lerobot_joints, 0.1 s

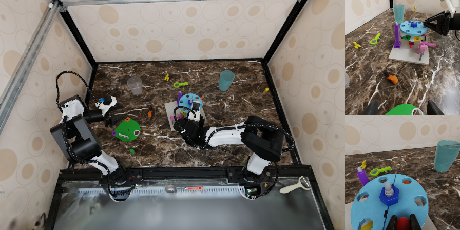R joints 64 99 44 14 68 39, 298 -57 131, 95 -16 -26, -16 -99 -1, 17. L joints 32 92 60 -78 66 112, 268 288 181, 35 -85 -38, -92 -38 0, 58. Camera -150 43 923, 47 1 -88, -2 -100 -2
{"right_j1.pos": 63.9, "right_j2.pos": 99.3, "right_j3.pos": 44.0, "right_j4.pos": 13.9, "right_j5.pos": 67.6, "right_j6.pos": 39.5, "right_grip.pos": 18, "left_j1.pos": 32.3, "left_j2.pos": 92.4, "left_j3.pos": 60.2, "left_j4.pos": -78.0, "left_j5.pos": 65.9, "left_j6.pos": 111.5, "left_grip.pos": 63}

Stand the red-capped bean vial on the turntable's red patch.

{"right_j1.pos": 63.8, "right_j2.pos": 100.9, "right_j3.pos": 44.2, "right_j4.pos": 13.9, "right_j5.pos": 67.9, "right_j6.pos": 40.1, "right_grip.pos": 0, "left_j1.pos": 32.3, "left_j2.pos": 92.4, "left_j3.pos": 60.2, "left_j4.pos": -78.0, "left_j5.pos": 65.9, "left_j6.pos": 111.5, "left_grip.pos": 63}
